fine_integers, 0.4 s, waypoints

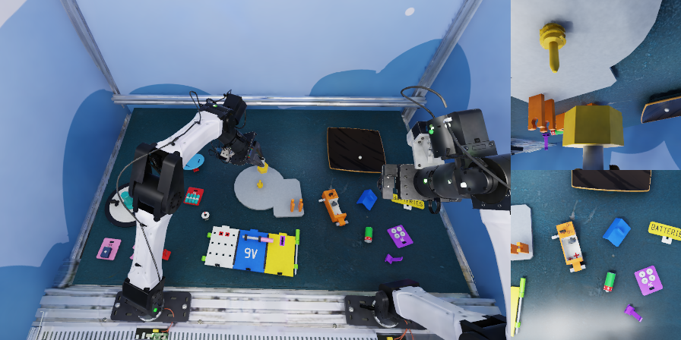R 201 -279 332, 49 0 -87, -1 -100 -1, 93. L 403 24 126, -6 -63 -77, 95 -27 15, 12. Camera -123 27 847, 57 2 -82, 2 -100 0
20120,-27897,33240,-30332,109,-8004,9291,40270,2416,12581,20782,14912,-5994,1186

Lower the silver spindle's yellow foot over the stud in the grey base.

20037,-27976,33228,-30332,36,-8125,9290,38569,2717,10817,20812,15797,-7370,0
